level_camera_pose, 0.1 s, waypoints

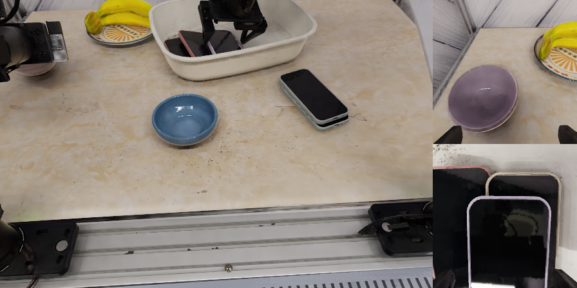R 14 355 618, -25 93 27, 95 18 27, 86. L -365 299 520, -25 44 86, 97 8 23, 87. Camera 410, -1 76 65, 100 2 0
R504589404475593527595518527086 L409575380475544586597508523087

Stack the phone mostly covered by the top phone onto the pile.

R504592403476594525595517527087
